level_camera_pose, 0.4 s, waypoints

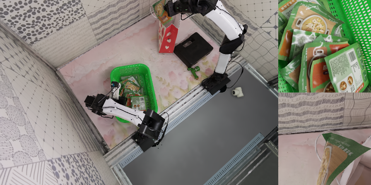R 150 647 690, -49 62 61, 83 11 55, 5. L -92 857 234, 37 79 49, 93 -32 -18, 43. Camera 1033, 1 95 31, 100 -1 0
R537662422451562561583511555005 L477714309537579549593468482043

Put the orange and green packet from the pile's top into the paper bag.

R538657425450556566583509554000 L480715305541580544591461487044
